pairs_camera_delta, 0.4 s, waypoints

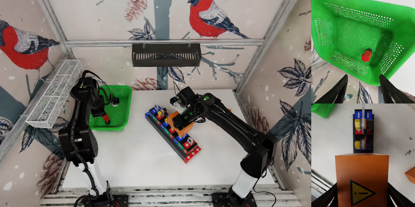R 130 94 800, -22 39 89, 78 -48 40, 72. L -312 37 900, -4 35 94, 26 91 -33, 66. Camera 887, 0 -64 -77

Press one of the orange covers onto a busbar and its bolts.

R: position x=+1 y=+18 z=+20 rotation rx=-0.6 ry=+1.1 rz=+0.4 grip=-41 | L: position x=+0 y=+0 z=+0 rotation rx=+0.1 ry=+0.0 rz=+0.0
